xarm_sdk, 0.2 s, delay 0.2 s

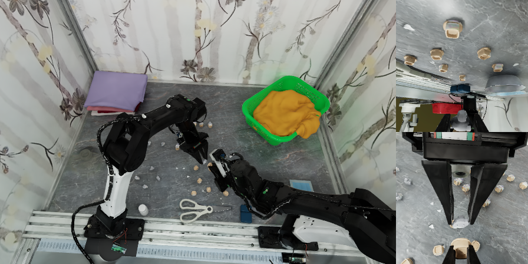R 211 -32 112, 62 62 -48, 72 -69 3, 13. L 249 7 100, -46 -44 -77, 72 -69 -4, 19. Camera -155 18 877, 56 1 -83, 5 -100 2
right.set_servo_cartesian([210.6, -32.4, 111.7, 177.0, -61.0, 48.7])
right.set_gripper_position(114)
left.set_servo_cartesian([248.9, 7.0, 100.1, -177.1, 39.1, 48.3])
left.set_gripper_position(172)

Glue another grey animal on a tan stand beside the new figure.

right.set_servo_cartesian([212.6, -30.6, 123.2, 179.3, -65.0, 46.0])
right.set_gripper_position(64)
left.set_servo_cartesian([246.1, 4.0, 104.9, -176.2, 41.0, 49.9])
left.set_gripper_position(123)
